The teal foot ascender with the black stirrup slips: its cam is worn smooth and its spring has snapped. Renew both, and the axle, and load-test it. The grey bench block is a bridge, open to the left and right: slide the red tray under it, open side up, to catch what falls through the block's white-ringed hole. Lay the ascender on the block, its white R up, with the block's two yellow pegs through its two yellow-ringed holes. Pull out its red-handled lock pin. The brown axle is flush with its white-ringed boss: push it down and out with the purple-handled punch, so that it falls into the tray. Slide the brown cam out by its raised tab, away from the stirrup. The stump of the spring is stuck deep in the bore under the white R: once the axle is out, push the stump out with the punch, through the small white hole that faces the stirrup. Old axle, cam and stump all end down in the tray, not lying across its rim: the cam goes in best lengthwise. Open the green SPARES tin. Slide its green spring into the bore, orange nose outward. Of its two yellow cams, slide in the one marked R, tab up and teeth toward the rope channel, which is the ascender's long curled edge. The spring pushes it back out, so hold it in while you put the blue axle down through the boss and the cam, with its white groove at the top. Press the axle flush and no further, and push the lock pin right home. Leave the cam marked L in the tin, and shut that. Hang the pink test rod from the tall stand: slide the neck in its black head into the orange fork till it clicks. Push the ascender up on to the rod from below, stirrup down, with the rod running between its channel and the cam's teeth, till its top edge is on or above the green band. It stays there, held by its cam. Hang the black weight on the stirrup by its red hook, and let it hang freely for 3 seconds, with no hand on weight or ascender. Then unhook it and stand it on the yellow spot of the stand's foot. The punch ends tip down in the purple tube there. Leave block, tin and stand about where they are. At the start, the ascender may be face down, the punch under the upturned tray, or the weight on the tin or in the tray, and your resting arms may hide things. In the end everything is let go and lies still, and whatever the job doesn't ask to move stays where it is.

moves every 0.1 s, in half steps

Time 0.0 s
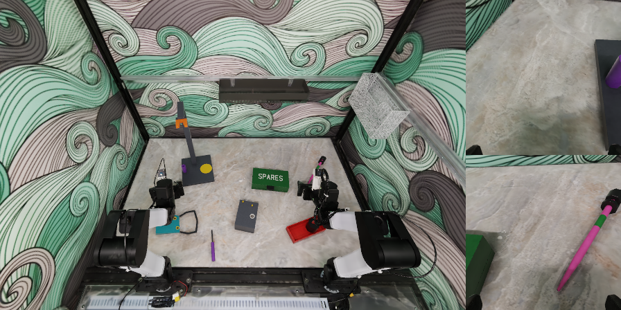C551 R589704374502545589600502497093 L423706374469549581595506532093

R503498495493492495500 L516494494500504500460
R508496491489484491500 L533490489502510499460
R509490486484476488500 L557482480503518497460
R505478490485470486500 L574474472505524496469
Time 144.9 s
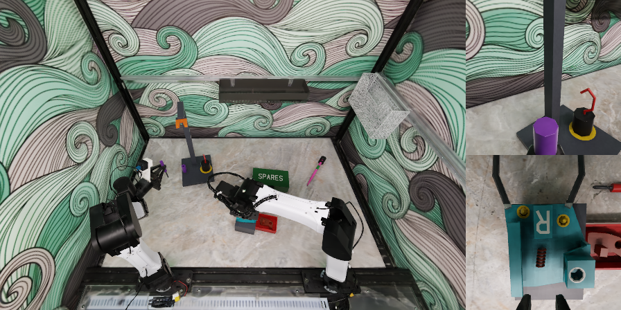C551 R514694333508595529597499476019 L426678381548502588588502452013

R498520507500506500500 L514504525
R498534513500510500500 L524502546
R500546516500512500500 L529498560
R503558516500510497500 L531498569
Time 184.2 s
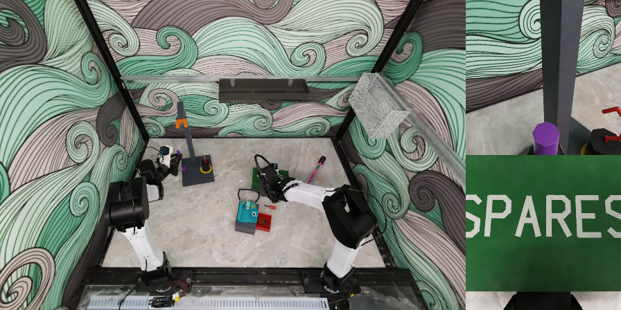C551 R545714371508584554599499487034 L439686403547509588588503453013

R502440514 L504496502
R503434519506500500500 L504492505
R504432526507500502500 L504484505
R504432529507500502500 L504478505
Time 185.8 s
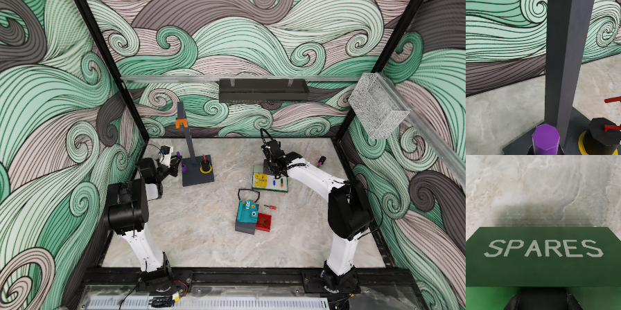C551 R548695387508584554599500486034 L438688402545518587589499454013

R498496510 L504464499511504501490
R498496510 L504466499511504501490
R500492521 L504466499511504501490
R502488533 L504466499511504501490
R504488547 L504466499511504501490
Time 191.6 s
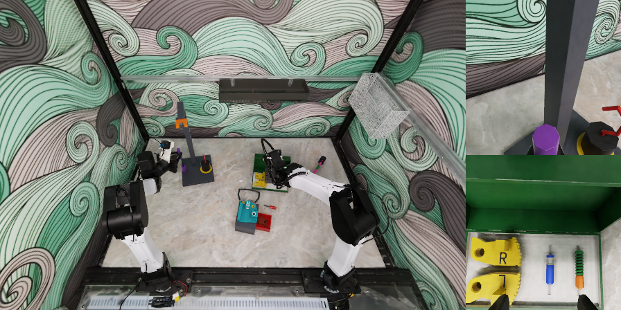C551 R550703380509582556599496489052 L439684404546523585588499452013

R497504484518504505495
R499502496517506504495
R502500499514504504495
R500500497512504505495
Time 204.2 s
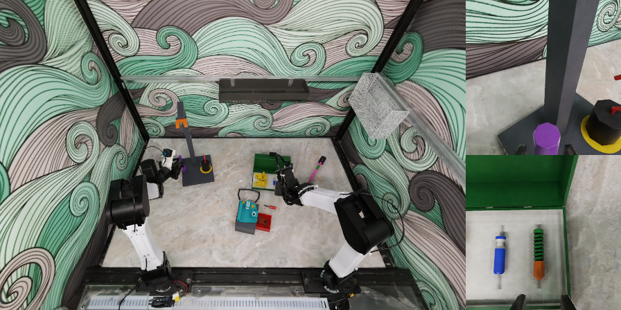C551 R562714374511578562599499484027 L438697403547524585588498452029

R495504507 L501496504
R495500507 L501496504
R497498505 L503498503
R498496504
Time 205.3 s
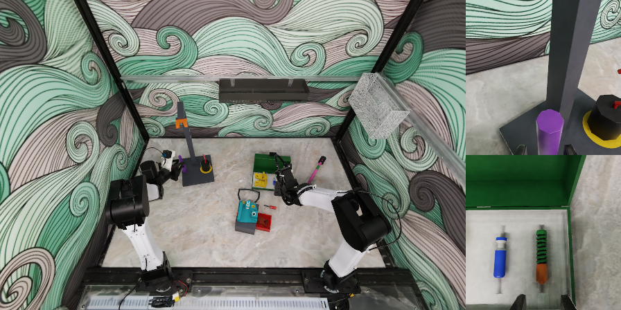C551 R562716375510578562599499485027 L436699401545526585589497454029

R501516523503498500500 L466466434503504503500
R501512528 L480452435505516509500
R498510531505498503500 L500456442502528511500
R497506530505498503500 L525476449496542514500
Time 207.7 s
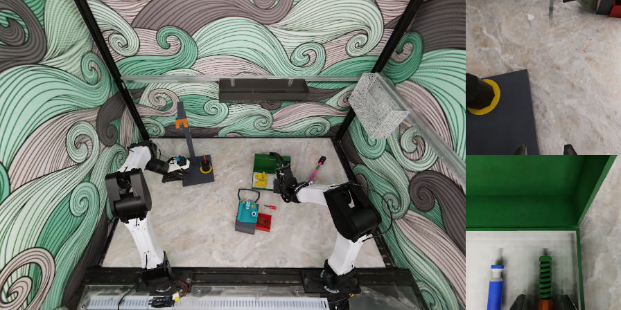C551 R562720381509576564599500486027 L449694376573568508500511401029

R502506496 L520488453477516498500
R502506496 L517488459479510497500
R502506496 L514488461479506494500
R502506496 L514486464479504494500
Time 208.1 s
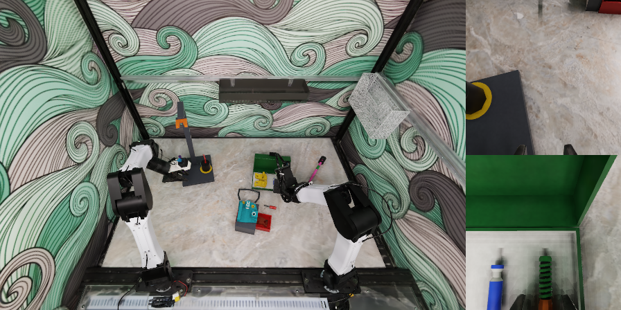C551 R562720381509576564599500486027 L450694375572570503495510401029

R502506496 L514486467481502493500
R502506496 L515486468481502493500
R502506496 L515486471482502495500
R502506496 L513488475485500495500
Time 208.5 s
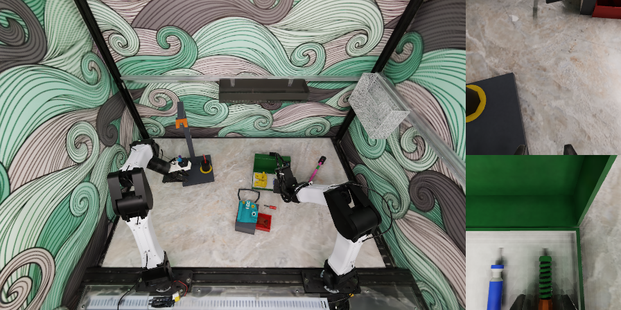C551 R562720381509576564599500486027 L451693373572569500494506400029

R502506496 L510490478488500495500
R502504496 L505494482490498495500
R502506496 L504496489493498495500
R502504496 L503496495
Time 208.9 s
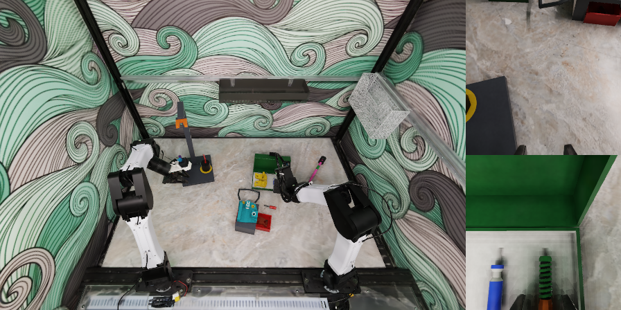C551 R562720381509576564599500486027 L451693371573569497494502400029

R502504496 L503498497
R502504496
R502504496
R502504496
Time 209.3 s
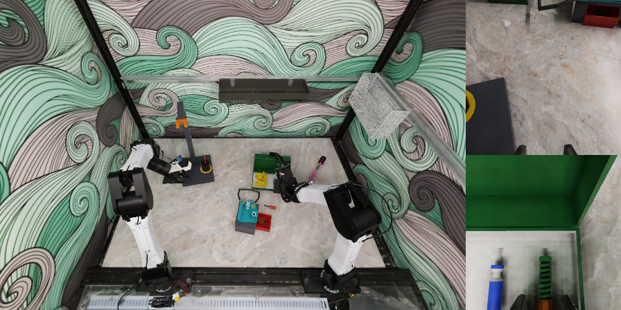C551 R562720381509576564599500486027 L452692371573568497494501400029

R502504496
R502504496
R502504496
R502504496
R502504496
R502504496499500498493
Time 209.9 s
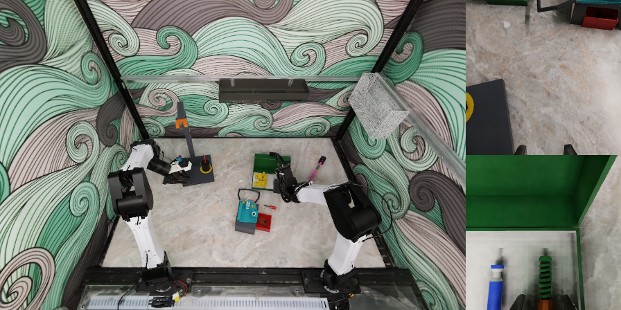C551 R562720381509576564599500486025 L452693370574567496494501400029

R502504496499500498493
R502504496499500498486
R502504496499500498488
R503504495499500498490
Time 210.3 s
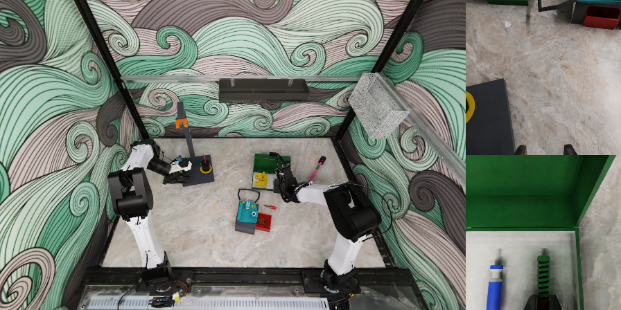C551 R562720381509576564599500486010 L452693371574567497494501400029

R502502496499500498493
R499502496499500498495
R499502496499500498495
R500502497
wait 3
R498486494
R495472488
R488448474
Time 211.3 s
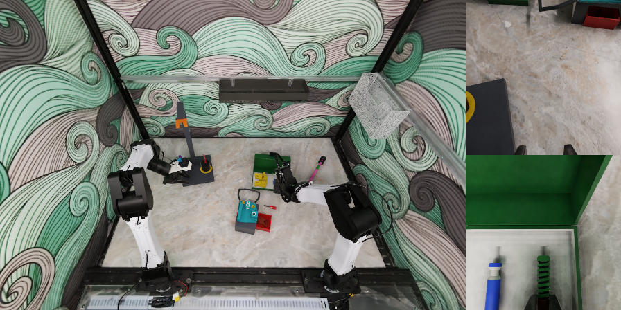C551 R562720380510577563599498486009 L452693371574567497494501400029

R476422460
R452400449505504503492
R432380450515506508492
R413366449518508511492
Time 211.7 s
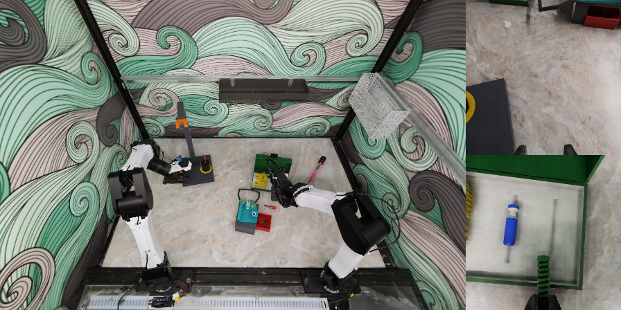C551 R556715365513584553599491490009 L452693371574567497494501400029

R409352463526512514492
R436368497531514518492
R446384499531516518492
R448398492530516519491
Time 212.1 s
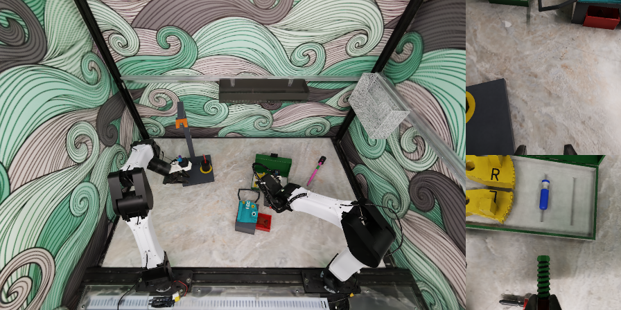C551 R548707356516584552599488488009 L452693371574567497494501400029

R431394488530514519492
R415394482531512523491
R416400480532514525491
R424414476531514523492
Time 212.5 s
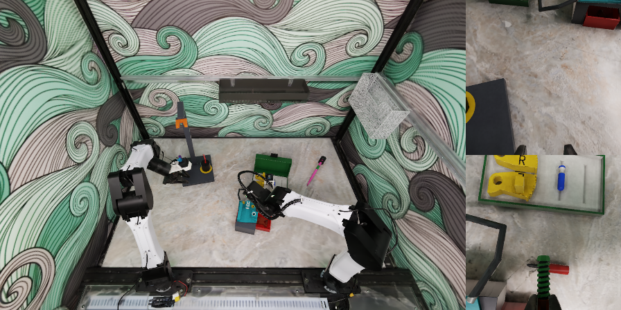C551 R537700346517582555598488487009 L452693371574567497494501400029

R422424472528514523492
R421432471525514523492
R417436472524514524492
R419440468524514524492
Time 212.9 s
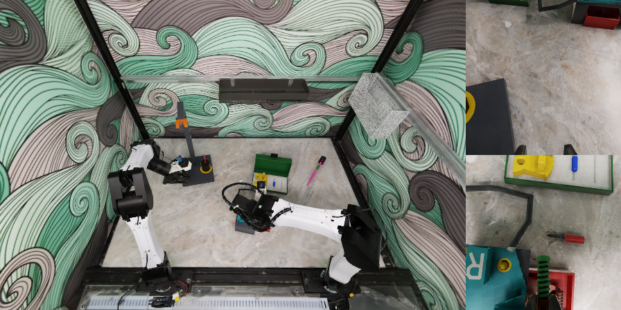C551 R529698337519581556598487485009 L452693371574567497494501400029

R416442465524516524492
R417442463522514526492
R417454463522514526492
R419462462520514525492
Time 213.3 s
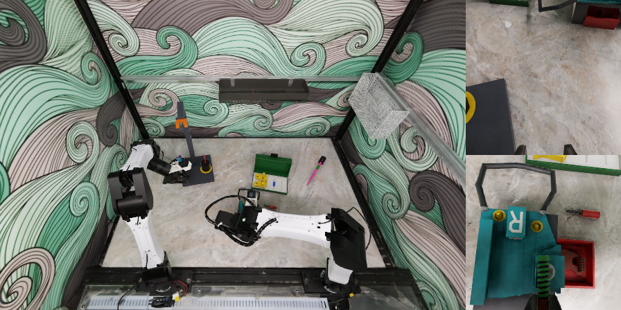C551 R519697328520579557598488483009 L452693371574567497494502400029

R433466479518512524492
R448484498517510525492
R461496513518508527492
R465494520518506527492
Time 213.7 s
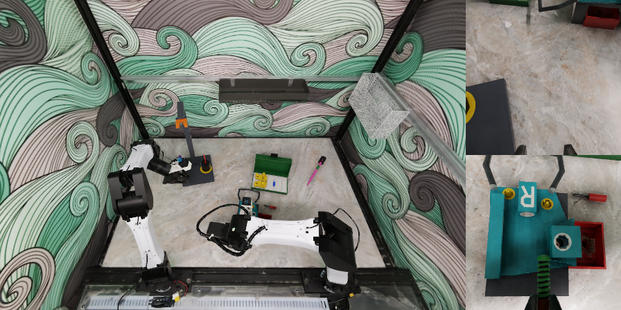C551 R516700323522579557597488480009 L452693371574567497494502400029

R466502525517504525491
R463502530515504527491
R463504530515504527491
R466498527514504525491
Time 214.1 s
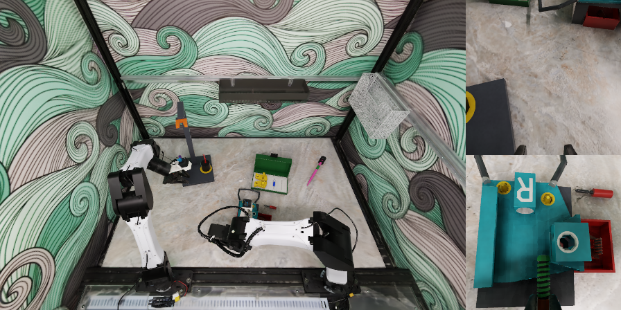C551 R517705324523578558597488478009 L452693371574567497494502400029

R465492530514502525492
R462484533515502527492
R462484536514500525491
R462486533514500525492
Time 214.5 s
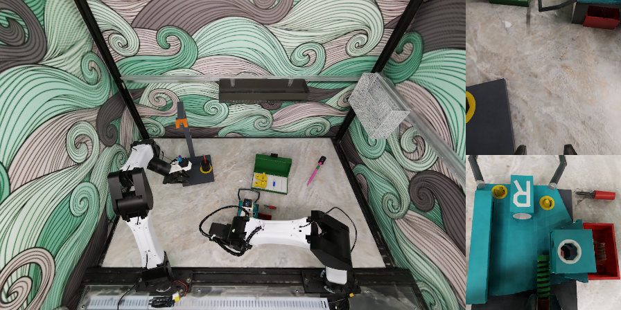C551 R517706326523577559597489477009 L452693371574567497494502400029

R465488533511500525491
R465492533510500523492
R467492529507500523491
R464492523507500523491
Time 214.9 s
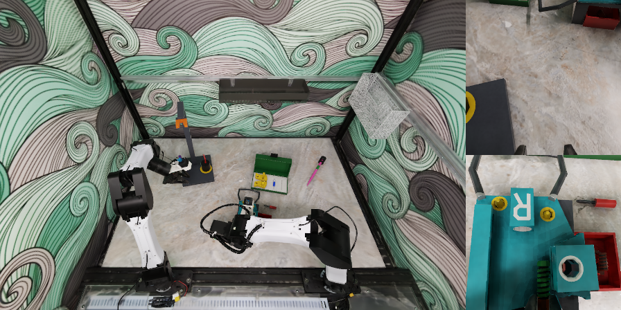C551 R517706329523576561597489477009 L452693371574567497494502400029

R465490518506498522491
R465490515506498522491
R465490515504500523492
R465490515504500523492
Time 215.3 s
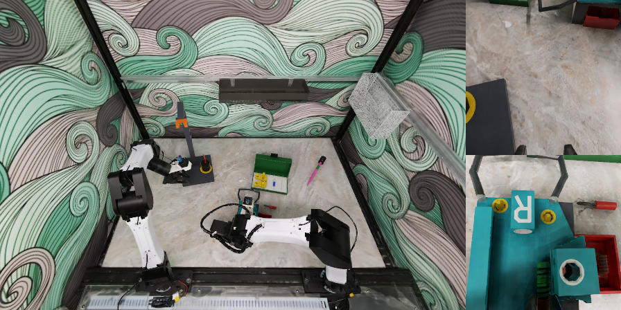C551 R517706329523576561597489477009 L452693371574567497494502400029

R464490513504500523492
R465490509503500521492
R468492506504500520492
R474492504503500516492
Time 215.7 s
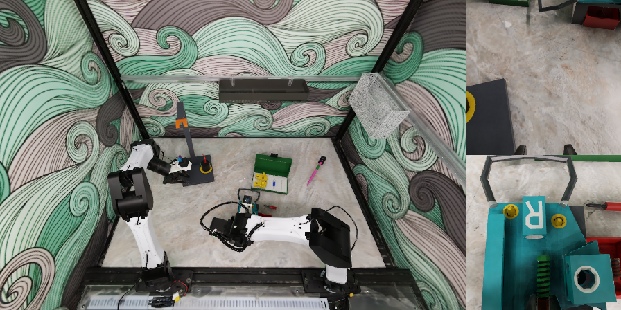C551 R515706331519576562597495477009 L452693371574567497494502400029

R482492500502498511492
R490492498501498507492
R495492497
R502492499
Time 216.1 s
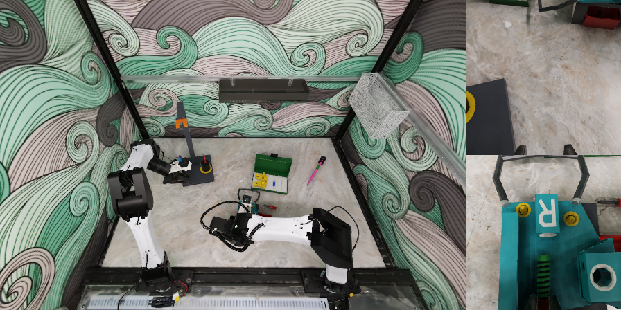C551 R513706331514577562597500477009 L452693371574567497494502400029

R504492499
R506494500
R506494500
R507494502
R505494503
R505494503
R504496502
R504496502
R503496503
R501496504
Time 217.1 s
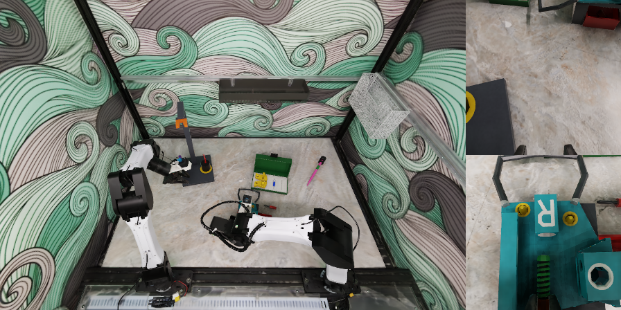C551 R513706331514577562597500477009 L452693371574567497494502400029

R500496503
R500496503
R500498503
hold
hold
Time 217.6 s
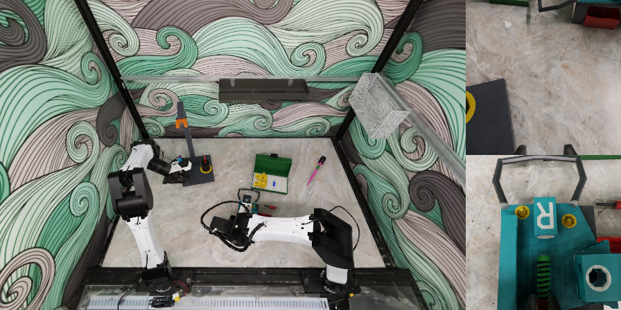C551 R513705331515577562597500477009 L452693371574567497494502400029

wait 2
R500500503
R502500506
R505502509500496500492
R506502510
R506502513
